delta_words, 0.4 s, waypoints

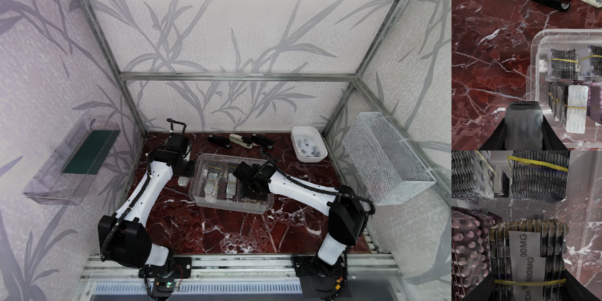R 124 780 387, 1 96 29, 99 3 -11, 63. L -163 697 456, 5 90 43, 99 0 -13, 37. Camera 883, 1 77 63, 100 -1 0

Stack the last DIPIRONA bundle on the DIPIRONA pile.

R right 5 down 13 away 2 cw 1 tipright 1 close 41 L right 0 tipaway 0 close 13
